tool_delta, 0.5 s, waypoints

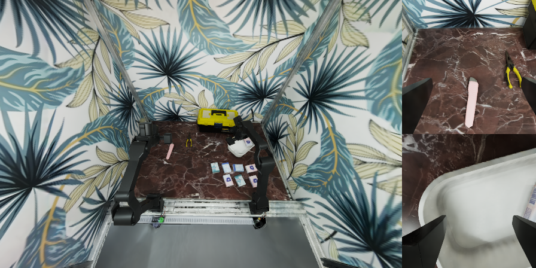R 289 788 541, 6 98 18, 91 -13 40, 65. L -255 605 454, 3 64 76, 100 -2 -3, 86. Camera 891, 1 79 61, 100 -1 0

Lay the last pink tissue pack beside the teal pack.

R474624502505498493501 L500500500500500500500
